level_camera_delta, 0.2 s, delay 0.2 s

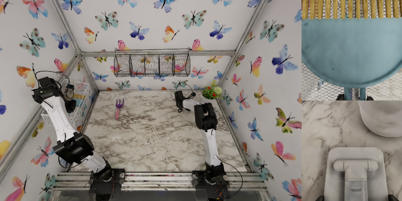R 325 856 682, 63 60 48, 60 2 -80, 63. L -470 570 432, -26 89 37, 96 28 0, 23. Camera 881, -1 76 65, 100 2 0

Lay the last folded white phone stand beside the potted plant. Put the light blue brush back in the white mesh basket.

R505504499498500497459 L495500499505501504477
